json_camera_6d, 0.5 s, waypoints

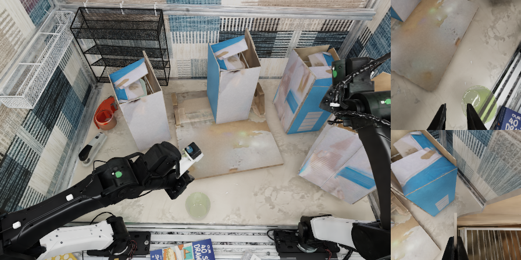R 412 -77 664, 48 -15 86, 80 46 -37, 2. L -23 137 705, 55 13 82, 59 64 -49, 25. Camera 861, -2 -56 -83
{"right": {"position": [0.412, -0.077, 0.664], "rotation": [0.345, -0.875, -0.341, 0.805, 0.462, -0.372], "gripper": 0.002}, "left": {"position": [-0.023, 0.137, 0.705], "rotation": [0.594, -0.754, -0.279, 0.585, 0.643, -0.494], "gripper": 0.025}}

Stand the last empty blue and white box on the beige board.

{"right": {"position": [0.309, -0.066, 0.643], "rotation": [-0.039, -0.947, -0.319, 0.999, -0.033, -0.025], "gripper": 0.000}, "left": {"position": [0.009, 0.193, 0.711], "rotation": [0.558, -0.792, -0.248, 0.656, 0.604, -0.453], "gripper": 0.026}}
